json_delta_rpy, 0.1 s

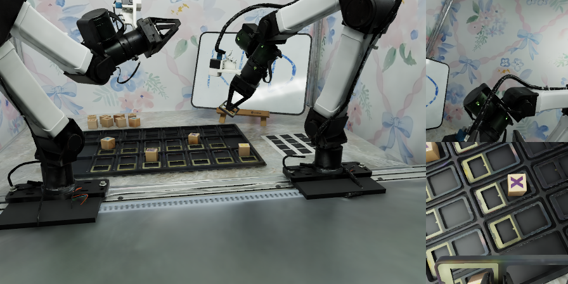R 228 -115 136, 19 50 -84, 92 -39 -3, 11. L 195 38 351, 29 -89 36, -90 -13 41, 28. Camera -756 90 373, 93 -15 -32, -16 -99 0

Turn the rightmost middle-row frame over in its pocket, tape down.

{"right": {"position": {"x": -6.0, "y": 7.2, "z": 11.5}, "rotation": {"roll": 5.9, "pitch": 0.2, "yaw": -0.5}, "grip": 0.00}, "left": {"position": {"x": -5.9, "y": -1.5, "z": -5.9}, "rotation": {"roll": 0.2, "pitch": -0.2, "yaw": -0.9}, "grip": 0.29}}
